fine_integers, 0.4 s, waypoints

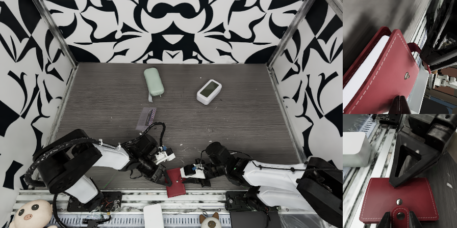R 78 -42 53, -13 83 -54, 99 17 2, 21. L 64 21 33, -46 -75 -48, -26 -40 88, 0. Camera -93 18 839, 51 -1 -86, 0 -100 1
7805,-4228,5262,-14514,-17386,-8087,2100,6378,2093,3282,20013,-5866,-3339,0

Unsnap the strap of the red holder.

7623,-4895,3982,-15041,-17424,-7669,1746,6211,4032,650,21234,-5412,-3495,0
